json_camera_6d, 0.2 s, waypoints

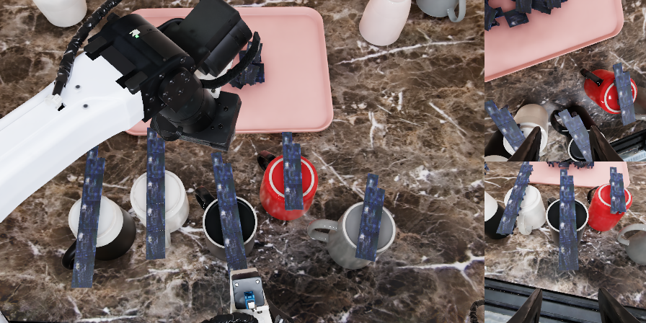R 4 190 613, -13 -40 91, 99 -13 8, 57. L -42 -43 679, 19 21 96, 95 22 -24, 47. Camera 787, 2 -38 -93
{"right": {"position": [0.004, 0.190, 0.613], "rotation": [-0.085, -0.907, -0.414, 0.988, -0.129, 0.080], "gripper": 0.057}, "left": {"position": [-0.042, -0.043, 0.679], "rotation": [0.259, -0.954, 0.152, 0.946, 0.219, -0.239], "gripper": 0.047}}

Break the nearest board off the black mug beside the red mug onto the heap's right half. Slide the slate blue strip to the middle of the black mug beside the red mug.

{"right": {"position": [0.004, 0.190, 0.613], "rotation": [-0.084, -0.907, -0.413, 0.988, -0.129, 0.080], "gripper": 0.057}, "left": {"position": [-0.028, 0.037, 0.656], "rotation": [-0.022, -0.914, 0.405, 0.998, -0.045, -0.047], "gripper": 0.048}}
